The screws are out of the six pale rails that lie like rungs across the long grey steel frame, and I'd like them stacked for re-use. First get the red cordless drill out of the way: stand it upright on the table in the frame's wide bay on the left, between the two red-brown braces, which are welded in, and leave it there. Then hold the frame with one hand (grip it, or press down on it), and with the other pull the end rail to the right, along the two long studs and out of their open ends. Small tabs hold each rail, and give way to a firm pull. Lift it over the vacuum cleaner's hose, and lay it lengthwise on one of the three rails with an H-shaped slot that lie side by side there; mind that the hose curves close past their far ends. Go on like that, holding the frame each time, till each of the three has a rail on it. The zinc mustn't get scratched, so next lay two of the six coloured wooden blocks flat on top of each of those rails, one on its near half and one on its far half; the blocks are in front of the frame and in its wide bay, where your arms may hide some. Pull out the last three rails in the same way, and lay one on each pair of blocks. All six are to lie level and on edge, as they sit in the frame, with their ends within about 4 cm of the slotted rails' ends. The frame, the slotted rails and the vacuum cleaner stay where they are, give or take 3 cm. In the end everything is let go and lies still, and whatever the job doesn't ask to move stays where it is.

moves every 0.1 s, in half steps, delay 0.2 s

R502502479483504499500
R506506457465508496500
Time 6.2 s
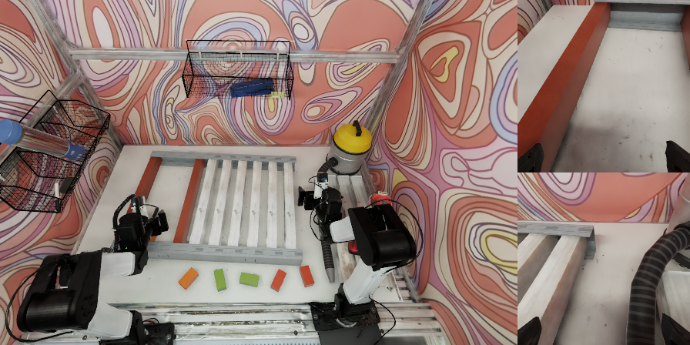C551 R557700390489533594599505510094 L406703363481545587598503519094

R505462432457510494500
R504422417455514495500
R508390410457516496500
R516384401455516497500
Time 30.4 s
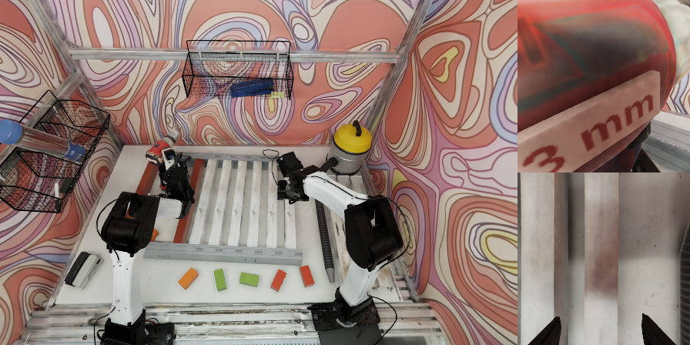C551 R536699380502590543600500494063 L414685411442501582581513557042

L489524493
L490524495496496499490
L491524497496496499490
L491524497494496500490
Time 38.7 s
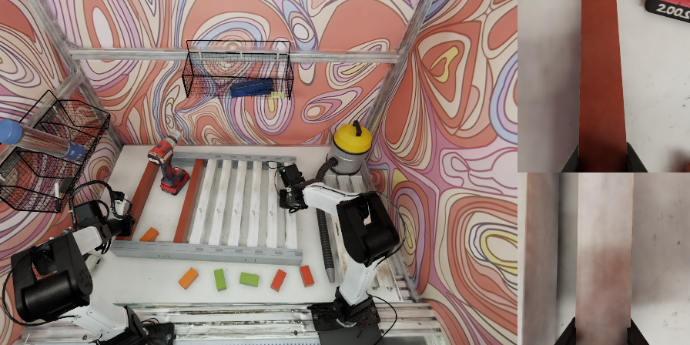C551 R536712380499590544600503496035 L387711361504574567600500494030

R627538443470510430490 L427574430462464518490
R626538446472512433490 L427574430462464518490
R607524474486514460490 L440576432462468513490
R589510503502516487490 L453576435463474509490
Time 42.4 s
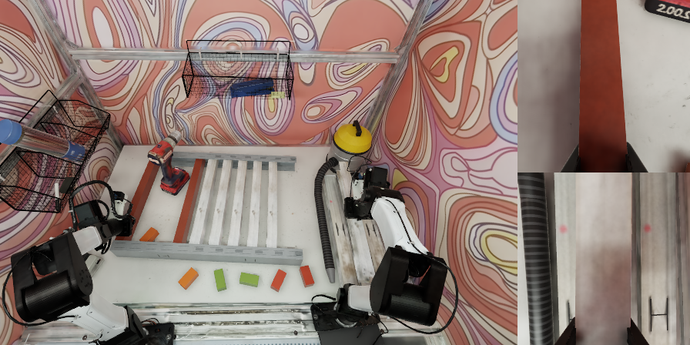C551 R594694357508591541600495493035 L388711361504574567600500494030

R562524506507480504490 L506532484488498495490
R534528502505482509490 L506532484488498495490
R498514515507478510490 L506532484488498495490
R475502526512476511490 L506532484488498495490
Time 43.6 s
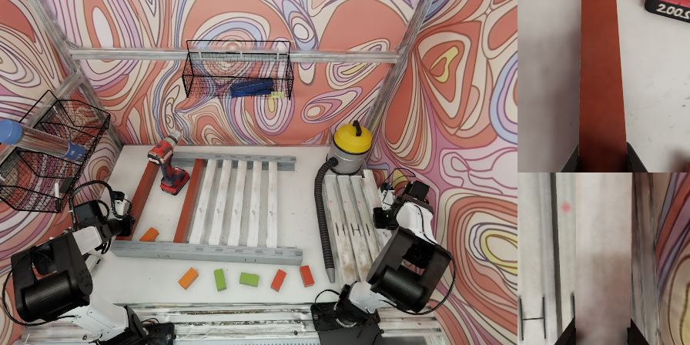C551 R611700354507591541600494495035 L388711361504574567600500494030

R496496507 L504532484488498495490
R500494506 L504532484488498495490
R503494503 L506532484488498495490
R503494503 L506532484488498495490
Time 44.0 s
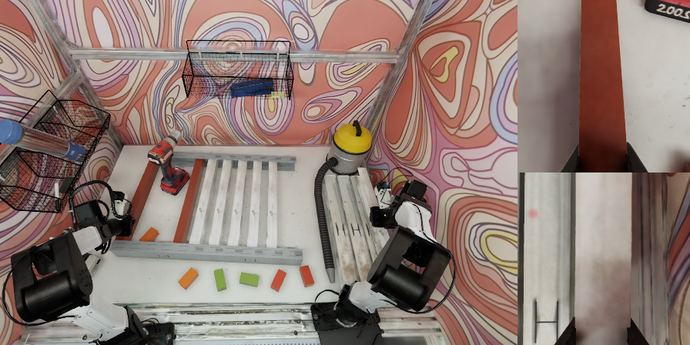C551 R609700355504590543600497498035 L388711361504574567600500494030

L506532484488498495490
L504532484488498495490
L504532484488498495490
R501502496 L506532484488498495490
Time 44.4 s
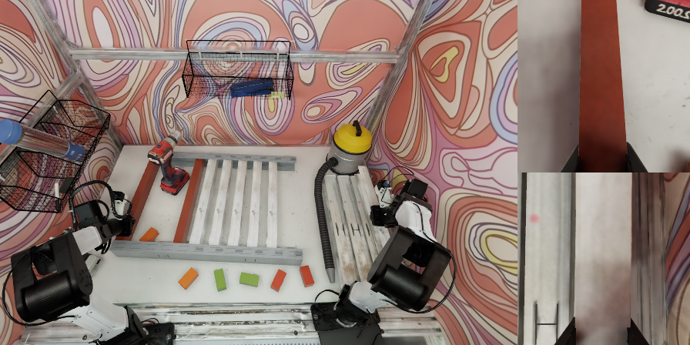C551 R610699356504590544600497498035 L388711361504574567600500494030

R501502496 L506532484488498495490
R501502496 L506532484488498495490
R501502496 L506532484488498495490
L506532484488498495490
L506532484488498495490
L504532484488498495490
R502514501 L506532484488498495490
R505526503 L504532484488498495490
R504536501498502501490 L506532484488498495490
R501544498496502501490 L506532484488498495490
R497542489494502502490 L506532484488498495490
R493536483492502502490 L506532484488498495490
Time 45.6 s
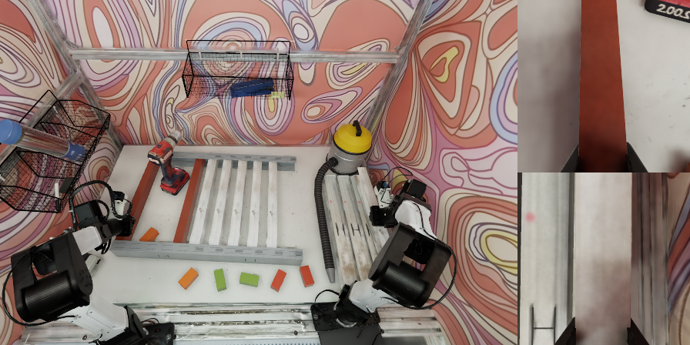C551 R610702356503591542600498498035 L388711361504574567600500494030

R493528483492502502490 L506532484488498495490
R493528483492502502490 L504532484488498495490
R495528483492502502518 L504532484488498495490
R493528483492502502518 L506532484488498495490
R493528483492502502517 L506532484488498495490
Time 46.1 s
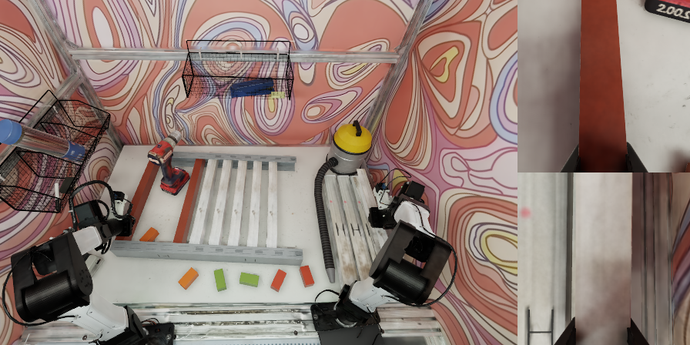C551 R610703356503591542600498498035 L388711361504574567600500494030

R493522485494502502500 L506532484488498495490
R498510492 L506532484488498495490
L504532484488498495490
R491478484495500504500 L504532484488498495490
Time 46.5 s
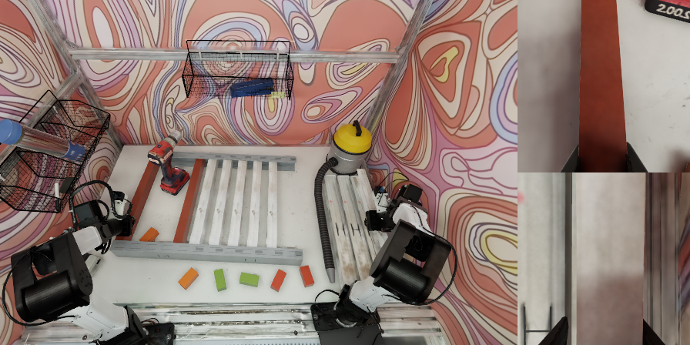C551 R609707354502592539600498497052 L388711361504574567600500494030

R482456468490500509500 L506532484488498495490
R486416467493500506500 L506532484488498495490
R497376476500500500500 L506532484488498495490
R474382495506508498510 L506532484488498495490
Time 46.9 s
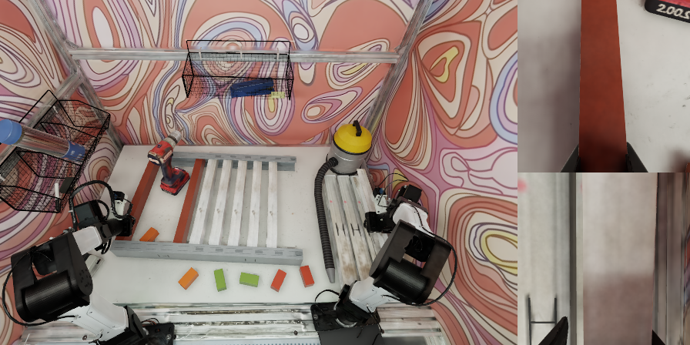C551 R607704351500593536600501497052 L388711361504574567600500494030

R445408504504514499510 L506532484488498495490
R393456520501518502506 L506532484488498495490
R365478538501518504500 L506532484488498495490
R354492548505518503500 L506532484488498495490
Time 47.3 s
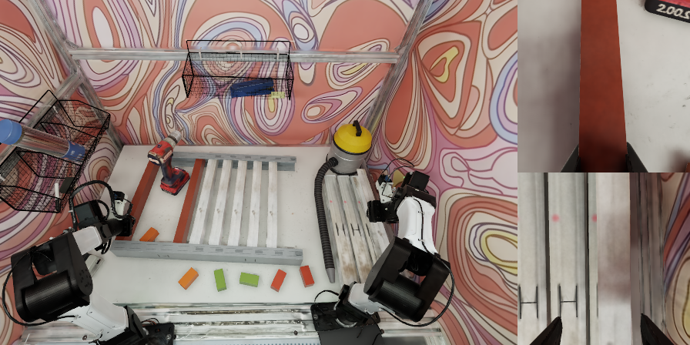C551 R601689354504592540600498496061 L388711361504574567600500494030

R356502549505522503500 L506532484488498495490
R359510551507522502500 L506532484488498495490
R358512557507520502500 L506532484488498495490
R360516563507520502500 L504532484488498495490
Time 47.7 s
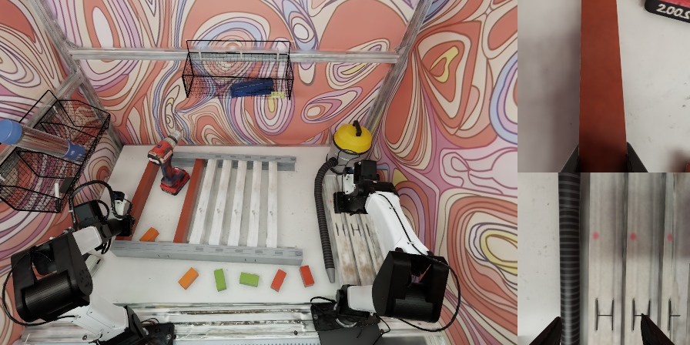C551 R576689361502592540600499498062 L388711361504574567600500494030

R358508570511518503500 L506532484488498495490
R357506574513518502500 L506532484488498495490
R355508573513516502500 L506532484488498495490
R364514568511512503500 L506532484488498495490
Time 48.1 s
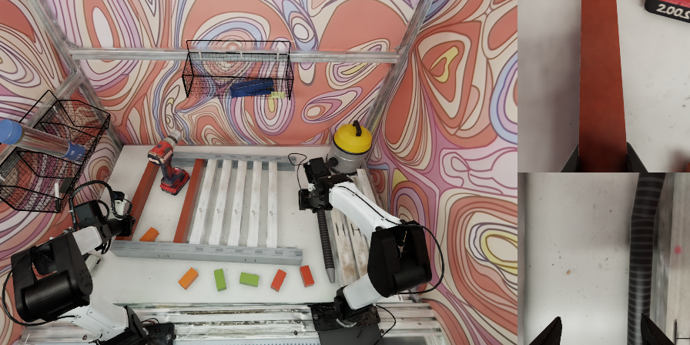C551 R546696369502593538600499498062 L388711361504574567600500494030

R375516563511510501500 L506532484488498495490
R410510548509508502500 L506532484488498495490
R437502540509506502500 L506532484488498495490
R473494527508506500500 L506532484488498495490
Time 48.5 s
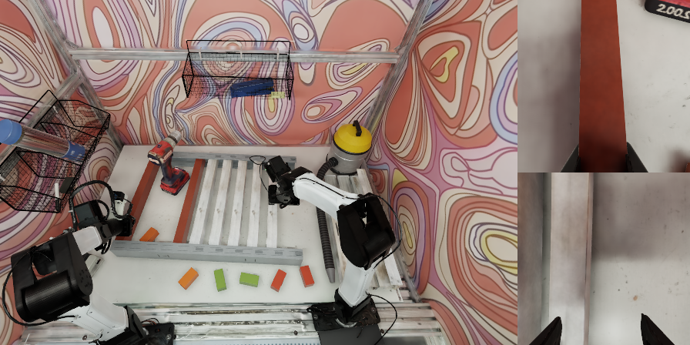C551 R525701376501592539600500498062 L388711361504574567600500494030

R490486522508506500500 L506532484488498495490
R498486515506504498500 L506532484488498495490
R500486513506502498500 L506532484488498495490
R500486513 L506532484488498495490
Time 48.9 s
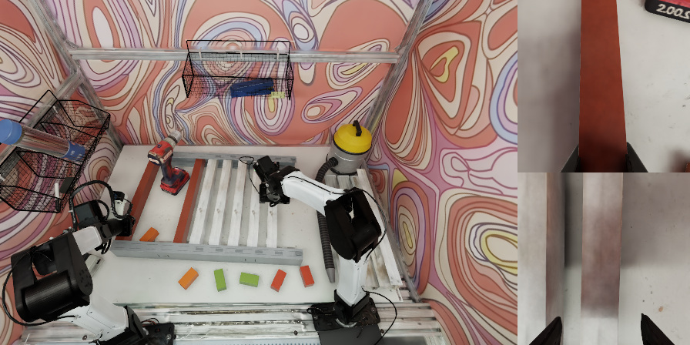C551 R520703378501592540600500496062 L388711361504574567600500494030

R500488513 L506532484488498495490
R499490511 L504532484488498495490
R500494506 L506532484488498495490
L506532484488498495490
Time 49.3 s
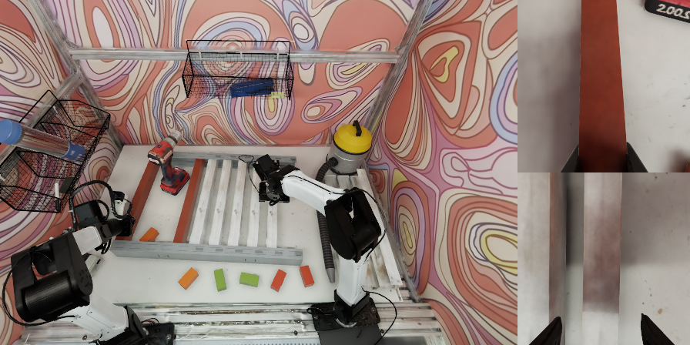C551 R520701380501591542600500495062 L388711361504574567600500494030

L506532484488498495490
L506532484488498495490
L504532484488498495490
L506532484488498495490
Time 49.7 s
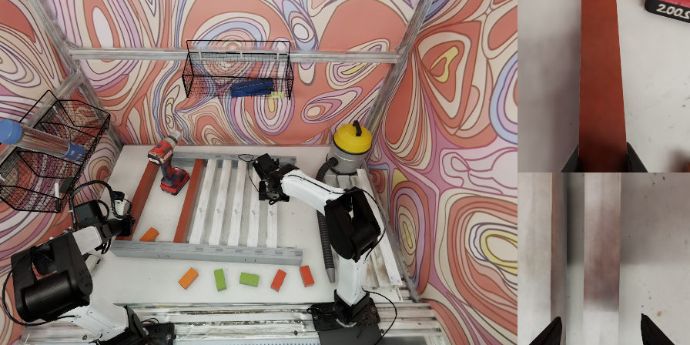C551 R520701381502591542600500495062 L388711361504574567600500494030

L506532484488498495490
R495516504503500503500 L506532484488498495490
R491532511506500507500 L506532484488498495490
R490554509504500507500 L506532484488498495490
R495572504502500508500 L506532484488498495490
R499572496499500504500 L504532484488498495490
R504566493497500505500 L504532484488498495490
R499540498 L506532484488498495490
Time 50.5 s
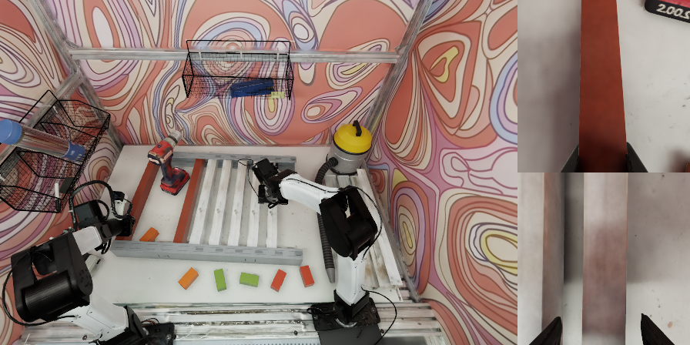C551 R520710380502590543600500495062 L388711361504574567600500494030

R498522501500500506500 L506532484488498495490
R496510501500500506460 L506532484488498495490
R500508500500500506460 L506532484488498495490
R499510498499500504460 L506532484488498495490
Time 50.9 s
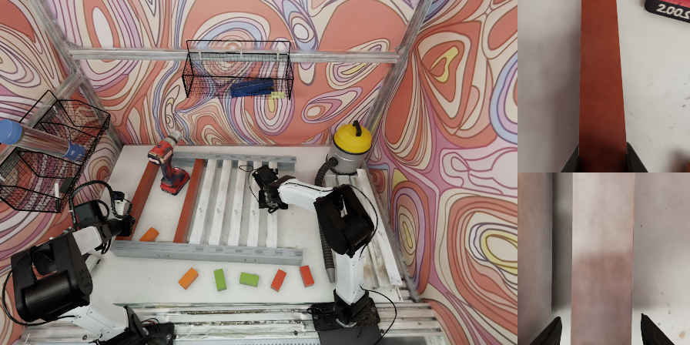C551 R519713380502590543600500495045 L388711361504574567600500494030

R499510498499500504467 L506532484488498495490
R499510496499500504467 L506532484488498495490
R499510498499500504467 L504532484488498495490
R542524481489506484490 L484560455473486500490
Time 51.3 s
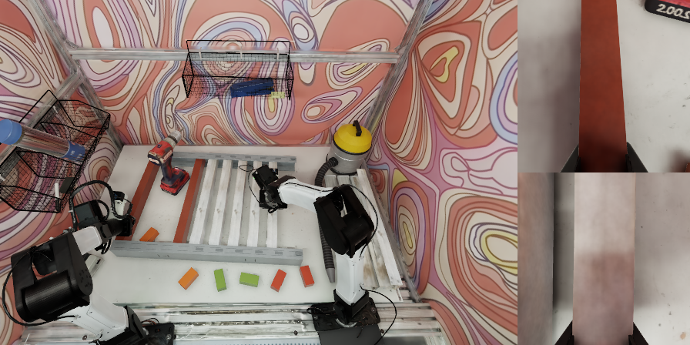C551 R519713380502590543600500495035 L388711361504574567600500494030

R584540466481510464490 L465588425458476506490
R592564443469512474490 L464586427458476506490
R597584425458514485490 L462584430460476506490
R594580430463516494490 L469584430459478504490
R589576434465516500490 L475584430461478501490
R615548447470512450490 L452580429461472510490
R646526456474508399490 L430578427460464518490
R647526456473508397490 L428578428460464518490
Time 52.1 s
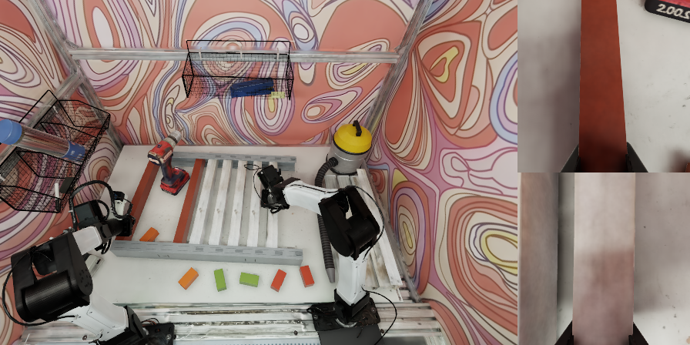C551 R519713380493590544599509495035 L388711361504574567600500494030

R645528454476508407490 L428576428462464518490
R641528454478508425490 L428576428462464518490
R641528454479510429490 L428576428462464518490
R608516478489508464490 L479584429460480499490
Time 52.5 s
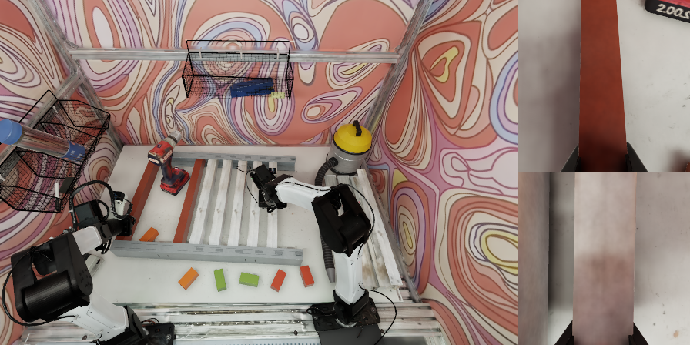C551 R520713381507590542600494496035 L388711361504574567600500494030

R576504502501508498490 L531590430459496483490
R581500499502506499490 L529590431460496485490
R586496495499504498490 L525590430460494485490
R579496493497504489490 L515558458476496490490
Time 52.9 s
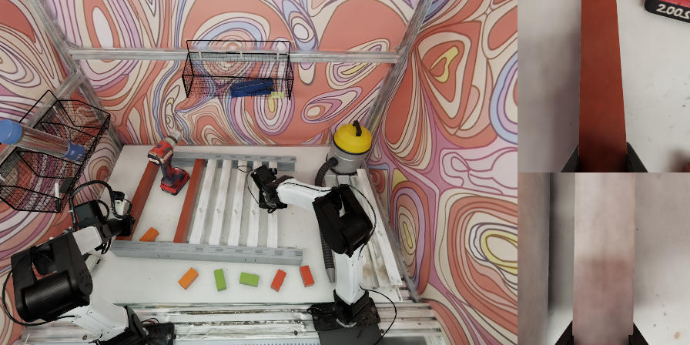C551 R520713381501590544600501496035 L388711361504574567600500494030

R572496489494502481490 L505528488491498497490
R564496489494508481490 L504530486491498497490
R559498488495512483490 L504532484488498495490
R557496489495512485490 L504532484488498495490
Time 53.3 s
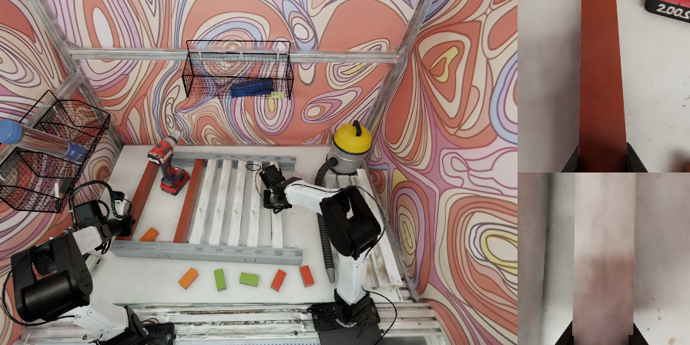C551 R523713381498590544600502500034 L388711361504574567600500494030

R557496489495512485490 L506532484488498495490
R557498489495512485490 L506532484488498495490
R557496489495512485490 L506532484488498495490
R555496490495512485490 L506532484488498495490
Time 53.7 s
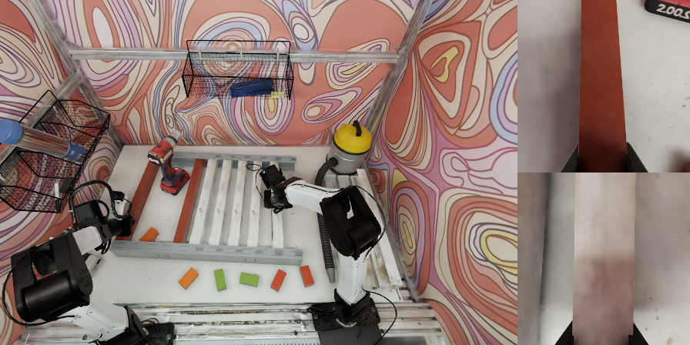C551 R523713380498590543600502500034 L388711361504574567600500494030

R552496491496514487490 L504532484488498495490
R544496493498514488490 L506532484488498495490
R527496494500508492490 L506532484488498495490
R499496498 L504532484488498495490
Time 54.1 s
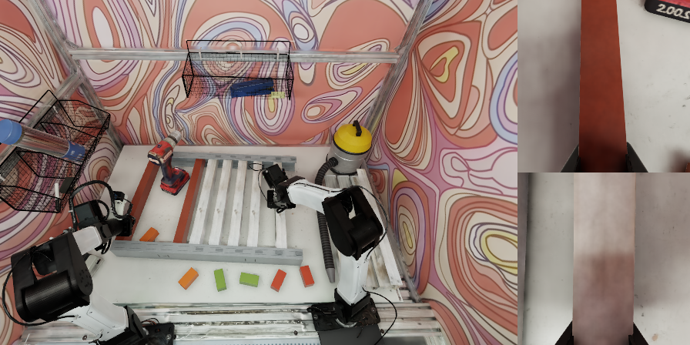C551 R530713380505591541600497494034 L388711361504574567600500494030

R480496502502492501490 L504532484488498495490
R476496503503490503490 L506532484488498495490
R476498503503490503490 L506532484488498495490
R478498504503492503490 L504532484488498495490
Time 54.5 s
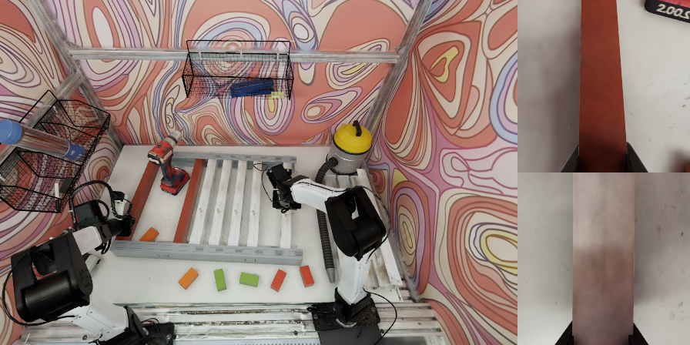C551 R533713379510591540599494490034 L388711361504574567600500494030

R478498504503492503490 L504532484488498495490
R478498504504494505490 L506532484488498495490
R483498505502496506490 L506532484488498495490
R487498506502498506490 L506532484488498495490
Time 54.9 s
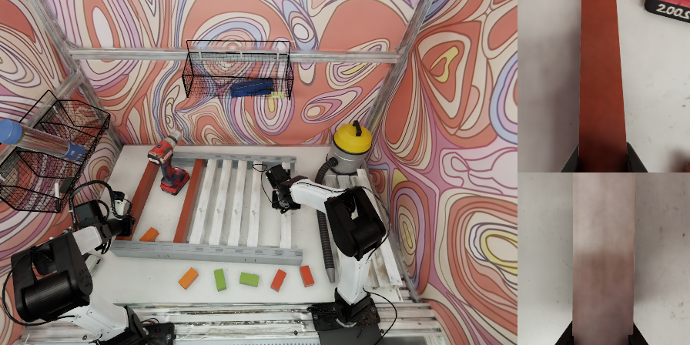C551 R532713379510591541599493493034 L388711361504574567600500494030

R491498505502500506490 L506532484488498495490
R491498505 L506532484488498495490
R493498504 L504532484488498495490
R495500504 L506532484488498495490
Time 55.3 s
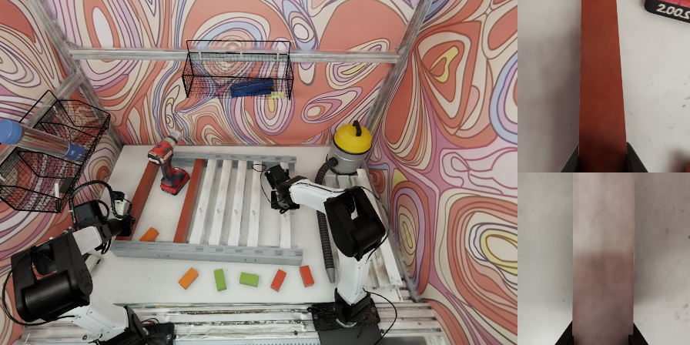C551 R532713379508591541600493494034 L388711361504574567600500494030

R497498503 L506532484488498495490
L504532484488498495490
L506532484488498495490
L506532484488498495490
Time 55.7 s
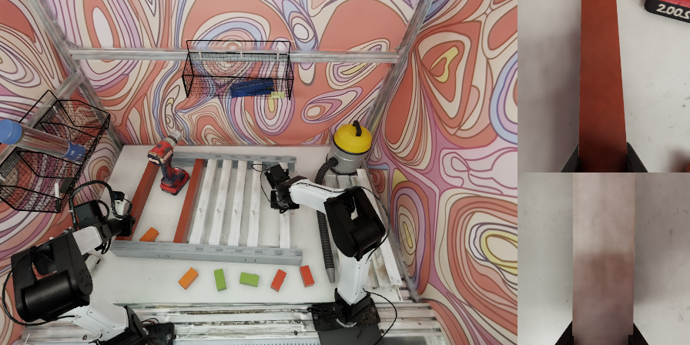C551 R531713379507591541600495494034 L388711361504574567600500494030

R549512483493504490490 L506532484488498495490
R597524462485506479490 L506532484488498495490
R611520465488506483490 L506532484488498495490
R618516469489504484490 L506532484488498495490
R605514475490498486490 L506532484488498495490
R592512479489498493490 L504532484488498495490
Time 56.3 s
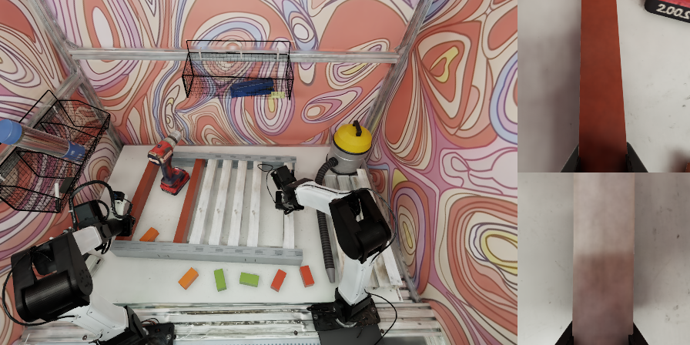C551 R537713379507590543600496492034 L388711361504574567600500494030

R576508481491494498490 L504532484488498495490
R562508485492492502490 L506532484488498495490
R554506484494492502490 L506532484488498495490
R547506484494494502490 L506532484488498495490
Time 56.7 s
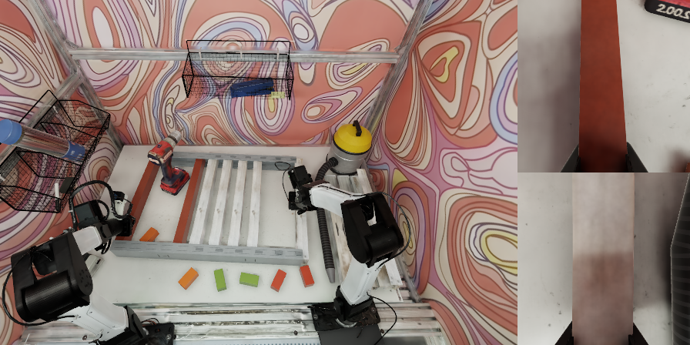C551 R549714378505591542600497493034 L388711361504574567600500494030

R534478473490496501490 L506532484488498495490
R526454461483498499490 L506532484488498495490
R518416455487498498490 L506532484488498495490
R511382459491498498490 L506532484488498495490
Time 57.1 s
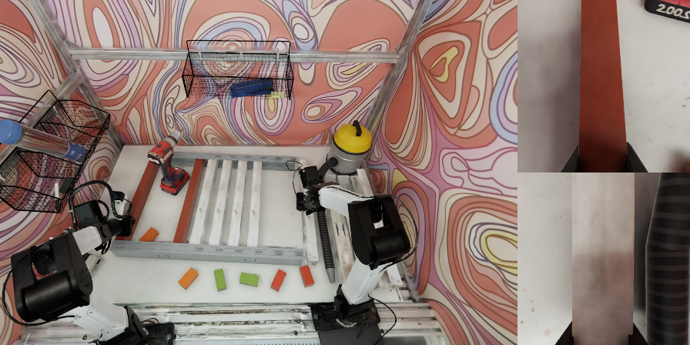C551 R554714376504592540600498494034 L388711361504574567600500494030

R531378457501492502490 L506532484488498495490
R553390448505486503490 L504532484488498495490
R589438429501484502490 L506532484488498495490
R611478417496482499490 L506532484488498495490
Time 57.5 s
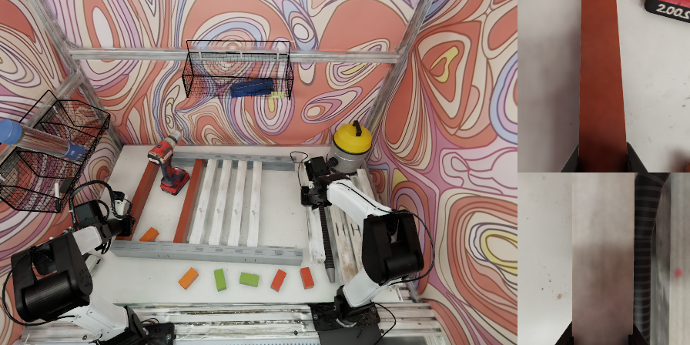C551 R557695372502591542600500496034 L388711361504574567600500494030

R618516427495482497490 L504532484488498495490
R614530447499482496490 L504532484488498495490
R607532468503484495490 L506532484488498495490
R605530481507488496490 L506532484488498495490
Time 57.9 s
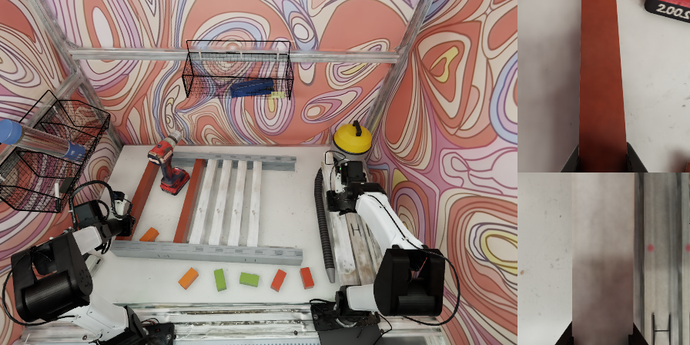C551 R578693361503591542600499496034 L388711361504574567600500494030

R582528482507492496490 L506532484488498495490
R563530479504494499490 L504532484488498495490
R527522486502492499490 L506532484488498495490
R507510496502490501490 L506532484488498495490
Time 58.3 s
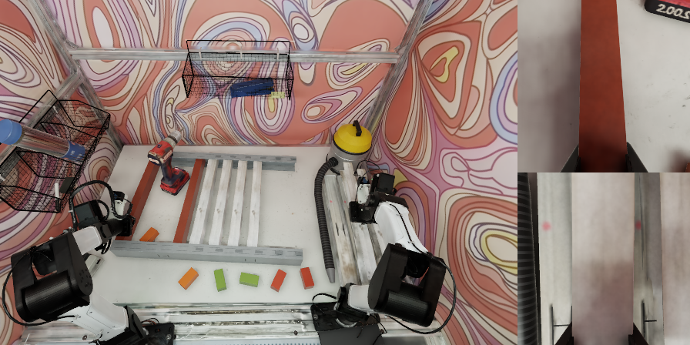C551 R595699356507590542600496493034 L388711361504574567600500494030

R497502505503492503490 L504532484488498495490
R497500505503494503490 L506532484488498495490
R497500503503496503490 L506532484488498495490
L506532484488498495490
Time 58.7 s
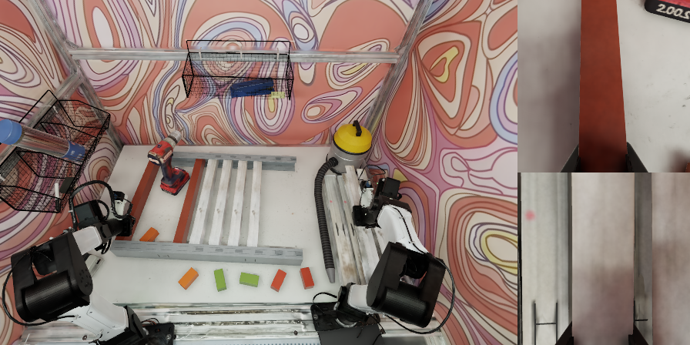C551 R596700355506590542600495496034 L388711361504574567600500494030

L506532484488498495490
L506532484488498495490
L504532484488498495490
L506532484488498495490
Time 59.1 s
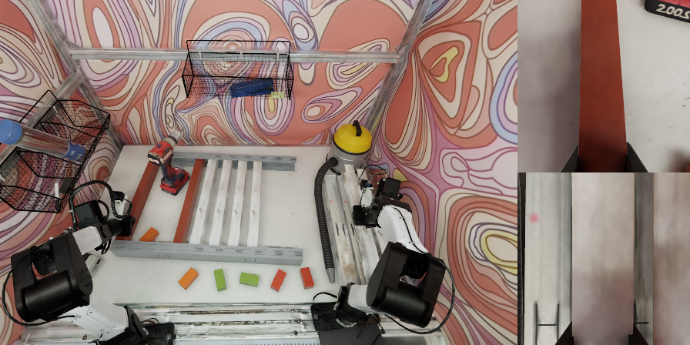C551 R595700356504590544600496497034 L388711361504574567600500494030

L506532484488498495490
L506532484488498495490
L504532484488498495490
R503514503 L504532484488498495490
R504528507 L504532484488498495490
R503540503496500501490 L506532484488498495490
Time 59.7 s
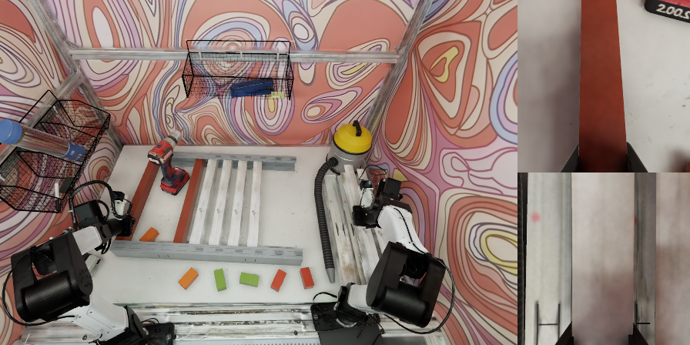C551 R595700356504590544600497498034 L388711361504574567600500494030

R499544498494500502490 L506532484488498495490
R498534492494500502490 L506532484488498495490
R497528489492500502490 L506532484488498495490
R497526489492500502490 L506532484488498495490
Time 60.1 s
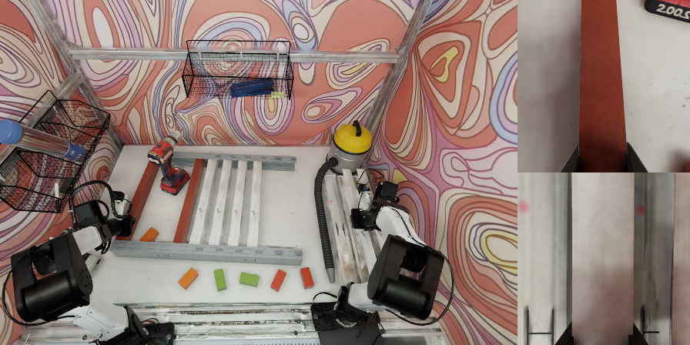C551 R595705355503591541600498498034 L388711361504574567600500494030

R497526489492500502490 L504532484488498495490
R497526489492500502514 L504532484488498495490
R497526489492500500511 L506532484488498495490
R497526489492500500510 L504532484488498495490
R497518489492500500500 L506532484488498495490
